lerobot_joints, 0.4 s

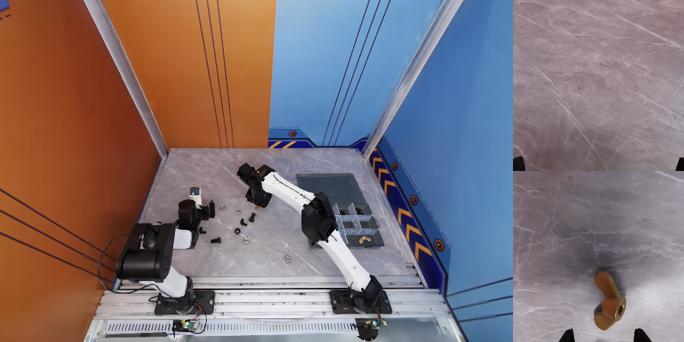R joints 44 147 136 -71 7 69, 389 46 44, 19 0 -98, -43 -90 -8, 41. L joints 0 91 20 44 -1 2, 377 305 70, 90 1 -44, -1 -100 -5, 95. Camera -123 56 875, 65 0 -76, 0 -100 0
{"right_j1.pos": 44.4, "right_j2.pos": 146.7, "right_j3.pos": 135.8, "right_j4.pos": -71.0, "right_j5.pos": 6.7, "right_j6.pos": 69.4, "right_grip.pos": 43, "left_j1.pos": -0.2, "left_j2.pos": 90.6, "left_j3.pos": 20.3, "left_j4.pos": 44.5, "left_j5.pos": -1.0, "left_j6.pos": 2.0, "left_grip.pos": 99}

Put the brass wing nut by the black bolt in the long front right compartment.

{"right_j1.pos": 43.9, "right_j2.pos": 148.2, "right_j3.pos": 132.4, "right_j4.pos": -67.4, "right_j5.pos": 6.2, "right_j6.pos": 69.4, "right_grip.pos": 44, "left_j1.pos": -0.2, "left_j2.pos": 90.6, "left_j3.pos": 20.3, "left_j4.pos": 44.5, "left_j5.pos": -1.0, "left_j6.pos": 2.0, "left_grip.pos": 99}
